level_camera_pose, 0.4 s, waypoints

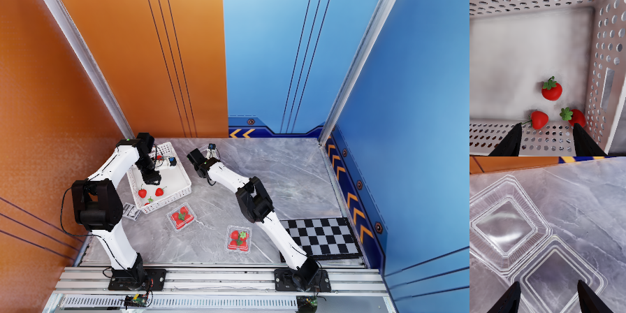R -119 824 635, 9 70 70, 99 2 -15, 60. L -366 760 514, 0 99 10, 44 9 -89, 53. Camera 892, -1 76 65, 100 1 0
R470706409509570570599502485060 L408690378500599510544509411053

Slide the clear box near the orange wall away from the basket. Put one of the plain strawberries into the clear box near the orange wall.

R472704410512568573599501483059 L407697376500600500550500413053
